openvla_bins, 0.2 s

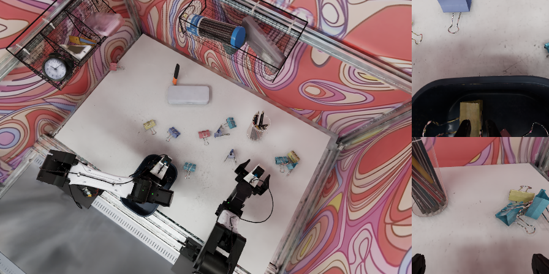R 215 137 969, 60 -59 54, 77 61 -20, 94. L -196 134 979, 11 -35 93, 81 57 12, 13. Camera 1037, 0 -30 -95

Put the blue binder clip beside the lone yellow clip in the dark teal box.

128 128 128 128 128 128 255 128 128 128 128 128 128 35
